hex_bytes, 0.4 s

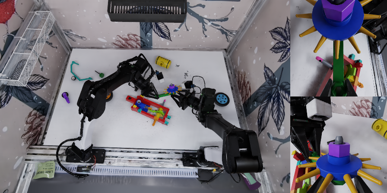R 156 781 411, -73 32 61, 68 22 70, 45. L 55 798 409, 72 59 -36, 1 -53 -85, 20. Camera 908, -1 89 45, 100 1 0

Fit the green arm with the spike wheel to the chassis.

7FE7FA80380080080081B7FC7FC8008067FB7FFFFF
